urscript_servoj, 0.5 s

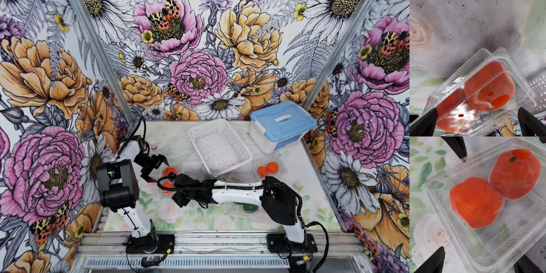R joints 70 119 85 -17 7 12, 205 192 83, 34 53 -77, 83 -56 -2, 74. L joints 13 104 74 -69 28 -38, 299 289 94, -4 -49 -87, 80 -53 26, 93. Camera -120 74 891, 64 0 -77, 0 -100 0
servoj([1.2216, 2.0850, 1.4910, -0.3013, 0.1308, 0.2100]) # right
rq_move(53) # right
servoj([0.2270, 1.8230, 1.2862, -1.2111, 0.4891, -0.6653]) # left
rq_move(3) # left

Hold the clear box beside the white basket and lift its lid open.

servoj([1.2316, 2.0538, 1.4233, -0.3742, 0.1177, 0.2034]) # right
servoj([0.2253, 1.8792, 1.3832, -1.2931, 0.4569, -0.6750]) # left
rq_move(1) # left
